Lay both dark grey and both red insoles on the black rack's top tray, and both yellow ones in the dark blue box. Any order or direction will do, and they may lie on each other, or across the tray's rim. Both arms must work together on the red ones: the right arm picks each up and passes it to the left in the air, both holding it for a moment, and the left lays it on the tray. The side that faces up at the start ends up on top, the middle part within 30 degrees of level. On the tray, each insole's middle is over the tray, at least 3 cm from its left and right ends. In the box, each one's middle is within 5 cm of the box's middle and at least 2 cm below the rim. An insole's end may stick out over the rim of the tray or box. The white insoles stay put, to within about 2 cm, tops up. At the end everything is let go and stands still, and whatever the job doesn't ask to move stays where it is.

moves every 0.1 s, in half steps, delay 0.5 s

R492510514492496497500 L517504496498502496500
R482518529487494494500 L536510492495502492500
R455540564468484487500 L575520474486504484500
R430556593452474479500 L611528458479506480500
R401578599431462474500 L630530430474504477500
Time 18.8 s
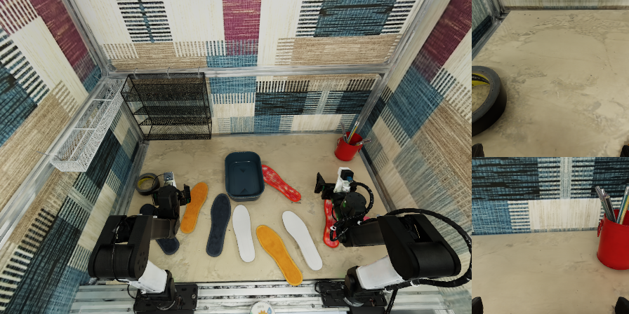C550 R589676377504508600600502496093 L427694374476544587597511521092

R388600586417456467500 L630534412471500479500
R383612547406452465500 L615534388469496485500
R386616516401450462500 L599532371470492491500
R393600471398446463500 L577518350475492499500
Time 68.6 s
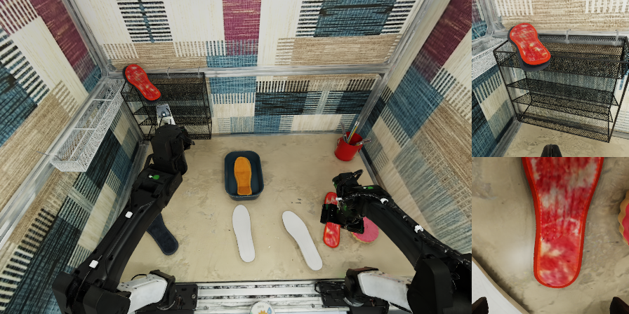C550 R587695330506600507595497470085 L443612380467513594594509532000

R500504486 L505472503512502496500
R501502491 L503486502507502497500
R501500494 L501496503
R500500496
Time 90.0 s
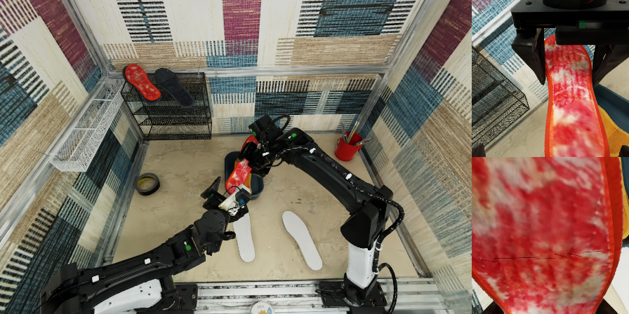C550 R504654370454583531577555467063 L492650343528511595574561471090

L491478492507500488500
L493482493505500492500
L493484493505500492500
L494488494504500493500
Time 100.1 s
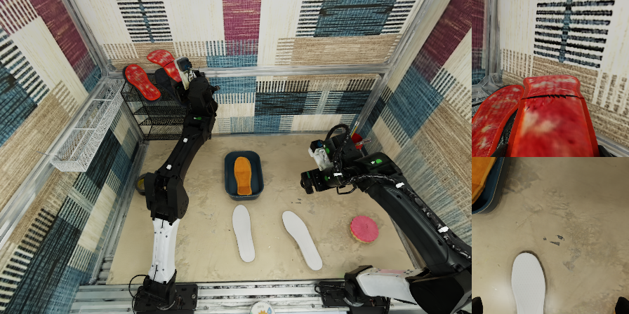C550 R563654354487588546595498530093 L444600430437487577578487561058

L499574513468500506520
L499566513470500507518
L499566513471500508500
L511558502472500506500
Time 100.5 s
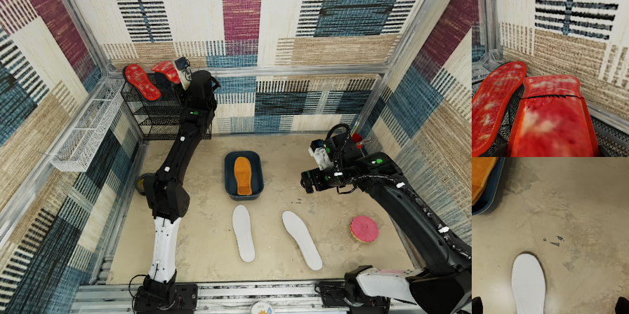C550 R563653354487588547596498530093 L444606430437500578577491563058

L522548488477502507500
L545526455481502504500
L563510426485502505500
L548464393492508502500
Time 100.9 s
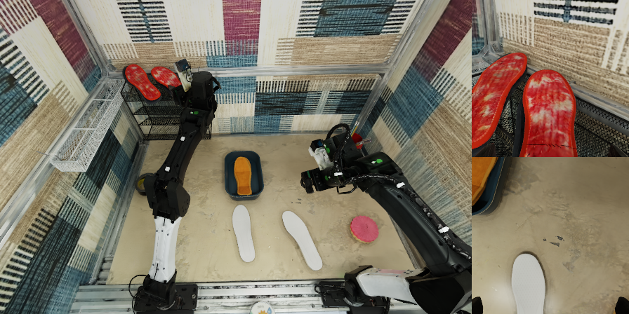C550 R563653354487588547596498530093 L444609431437503577577494563076

L521438379494516501500
L454424365498528496509
L405420358498540492509
L397444348496550491511
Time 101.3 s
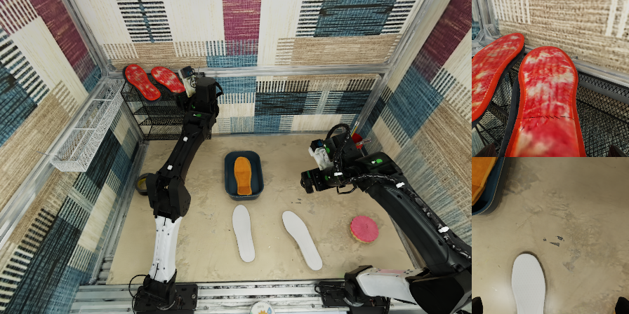C550 R563654354487588546596498529093 L447619430436510576577502564076

L416466347498556492507
L470498382495552497505
L508520423493548500500
L530526471491536504500
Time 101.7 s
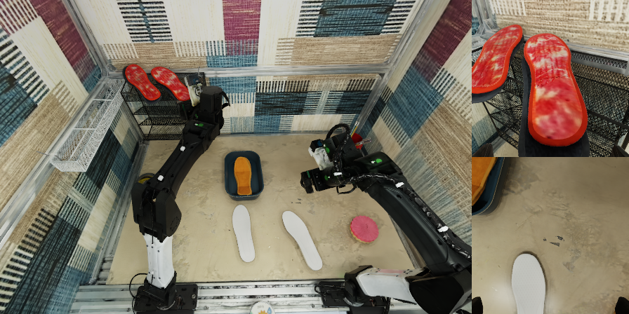C550 R563654355487588546596498529093 L447614411447515583584505553084

L527534491488524504500
L518522494491514504500
L510514492492508505500
L505514489492506505500
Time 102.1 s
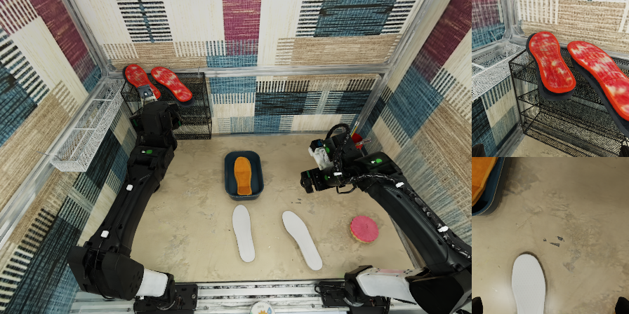C550 R563654355487588547596498529093 L431606389463514592593498538091

L502514489492504505500
L500514488493502503500
L500508488
L500500488
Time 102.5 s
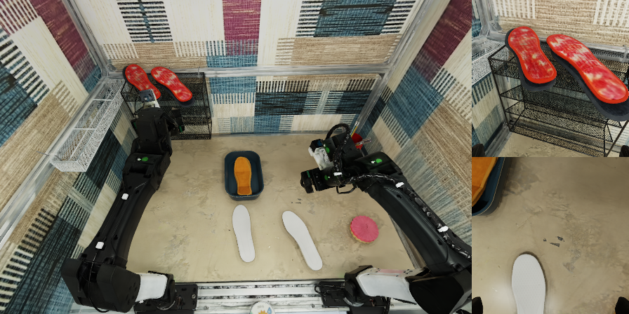C550 R563654355487588547596498529093 L434609390471516594596499529091

L498494492
L500494496
hold
hold
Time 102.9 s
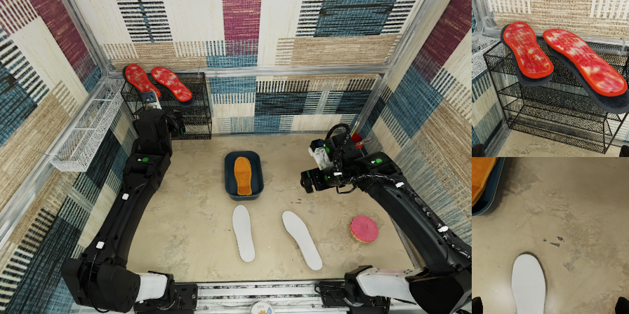C550 R563654355487588547596498529093 L435611390473519594596501528091

hold
hold
hold
hold
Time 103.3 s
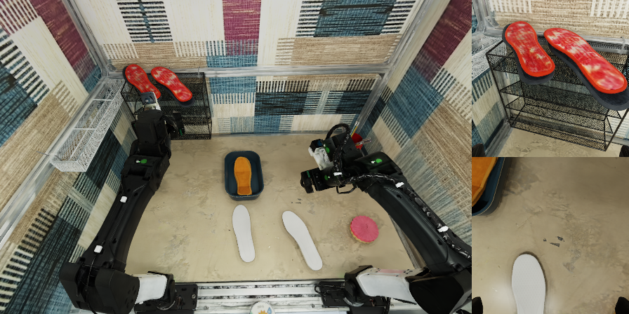C550 R563654355487588547596498529093 L435610388473518594596501528091

hold
hold
hold
hold
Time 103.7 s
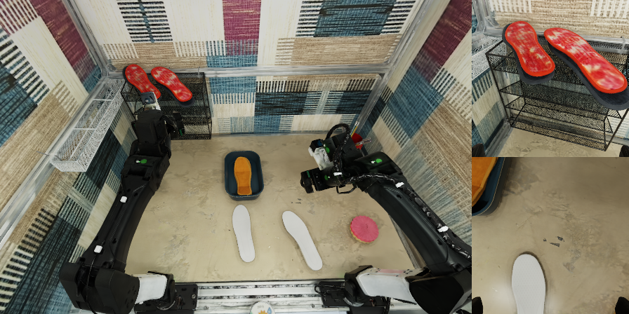C550 R563654355487588547596498529093 L435610388473518594596501528091

hold
hold
hold
hold
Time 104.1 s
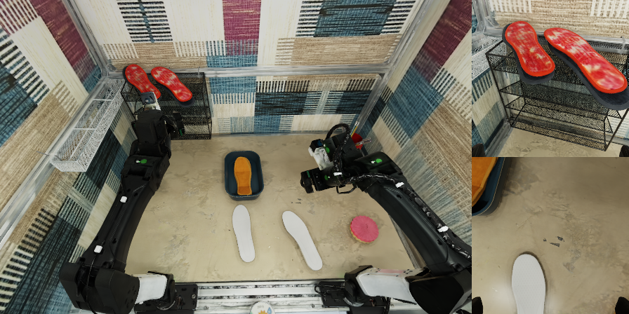C550 R563654355487588547596498529093 L435610388473518594596501528091

done
